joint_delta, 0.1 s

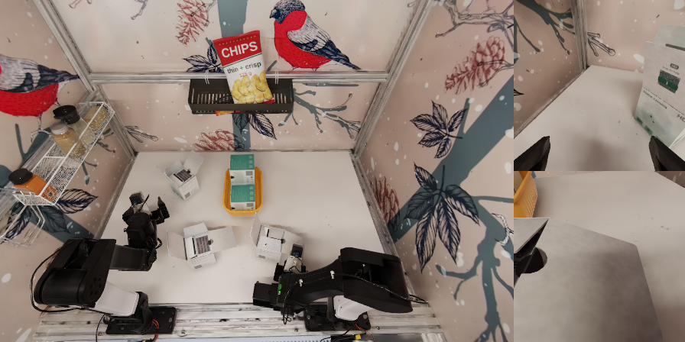R joints 81 85 24 -36 63 99, 174 -179 52, 86 -21 -47, -26 -97 -3, 0. L joints -1 86 13 62 -22 -5, 358 355 123, 92 35 -19, 36 -93 -1, 88. Camera -117 -47 874, 64 -1 -76, -2 -100 0

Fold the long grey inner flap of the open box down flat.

R510329525265496504500
